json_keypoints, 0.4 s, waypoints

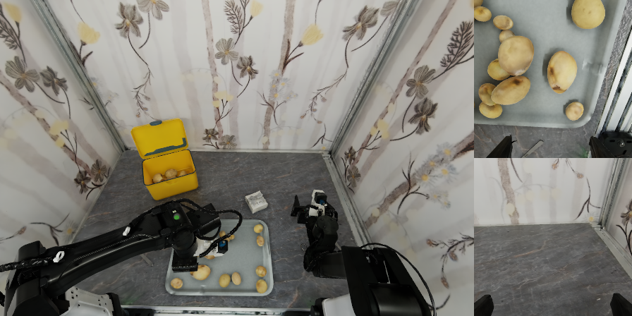R 366 -327 131, 98 -10 -15, -10 -100 1, 95. L 153 91 134, -2 2 -100, -100 -8 1, 63. Camera -44 -50 803, 68 0 -73, 1 -100 1
{"right": {"points": [248.3, -315.2, 148.9, 371.8, -269.8, 130.2, 360.8, -383.9, 131.6]}, "left": {"points": [154.3, 88.2, 254.3, 111.1, 87.8, 134.9, 193.9, 94.4, 133.8]}}

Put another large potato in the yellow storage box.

{"right": {"points": [248.2, -315.2, 149.1, 371.9, -269.8, 130.5, 360.7, -384.0, 131.8]}, "left": {"points": [141.1, 69.6, 175.9, 99.1, 67.8, 56.1, 181.5, 74.4, 55.7]}}
